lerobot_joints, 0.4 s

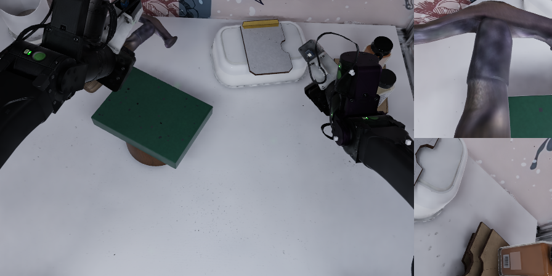R joints 7 97 61 7 15 -41, 490 -282 164, 86 -13 -49, 27 -71 65, 65. L joints -20 98 93 -39 -3 15, 451 144 248, 68 -19 -71, -47 -85 -22, 31. Camera -12 4 833, 45 -3 -89, 1 -100 4
{"right_j1.pos": 7.3, "right_j2.pos": 97.1, "right_j3.pos": 60.7, "right_j4.pos": 6.7, "right_j5.pos": 15.4, "right_j6.pos": -41.5, "right_grip.pos": 76, "left_j1.pos": -20.1, "left_j2.pos": 98.2, "left_j3.pos": 93.0, "left_j4.pos": -39.2, "left_j5.pos": -3.3, "left_j6.pos": 14.6, "left_grip.pos": 36}

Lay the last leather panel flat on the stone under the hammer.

{"right_j1.pos": 12.2, "right_j2.pos": 99.5, "right_j3.pos": 51.8, "right_j4.pos": 30.0, "right_j5.pos": 14.9, "right_j6.pos": -63.4, "right_grip.pos": 62, "left_j1.pos": -20.1, "left_j2.pos": 98.2, "left_j3.pos": 93.0, "left_j4.pos": -39.2, "left_j5.pos": -3.3, "left_j6.pos": 14.6, "left_grip.pos": 1}
